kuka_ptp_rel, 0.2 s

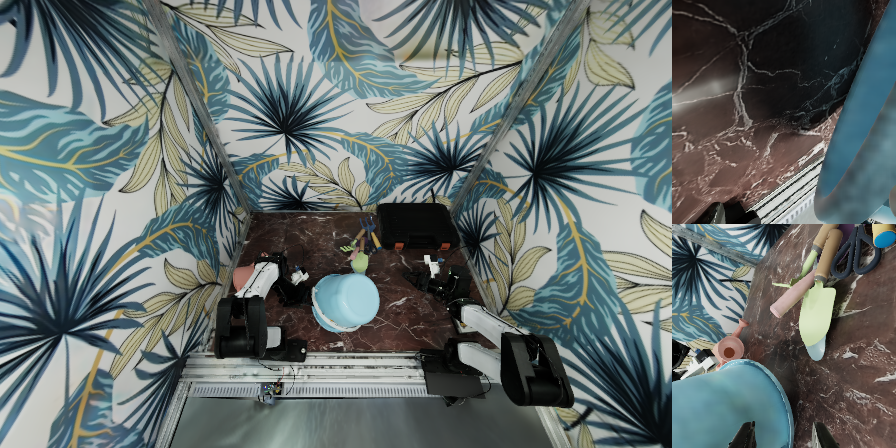R joints 2 65 15 21 -54 39, 262 -161 137, 49 82 -29, 25 -45 -86, 32. L joints 4 75 42 -71 35 14, 143 219 96, -18 -59 -79, -2 -80 60, 61. Camera -133 90 914, 64 4 -77, 6 -100 0

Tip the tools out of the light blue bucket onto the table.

R: PTP_REL {A1 -0.04, A2 0.29, A3 -0.06, A4 -0.02, A5 -0.19, A6 -0.04}
R: GRIP(32.1)
L: PTP_REL {A1 -0.01, A2 0.11, A3 0.07, A4 -0.05, A5 -0.68, A6 -0.18}
L: GRIP(60.0)
